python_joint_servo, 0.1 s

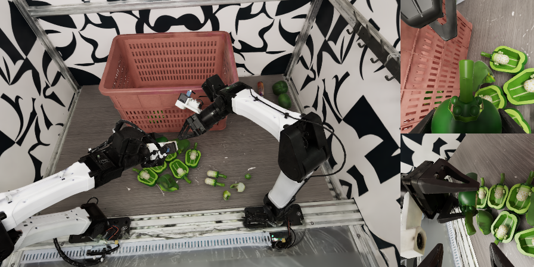R joints 30 93 78 -53 -54 -8, 240 -11 221, -21 80 -56, 65 -31 -70, 51. L joints -46 60 36 -10 -6 49, 234 73 172, 61 -53 -59, -75 -16 -64, 66. Camera -186 -45 841, 57 -3 -82, -7 -100 -2
right.servo_j([0.532, 1.631, 1.356, -0.928, -0.934, -0.132])
right.gripper.move(0.051)
left.servo_j([-0.800, 1.041, 0.625, -0.177, -0.102, 0.856])
left.gripper.move(0.066)

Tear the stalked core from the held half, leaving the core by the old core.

right.servo_j([0.532, 1.631, 1.356, -0.931, -0.935, -0.139])
right.gripper.move(0.052)
left.servo_j([-0.803, 1.043, 0.633, -0.183, -0.112, 0.850])
left.gripper.move(0.063)
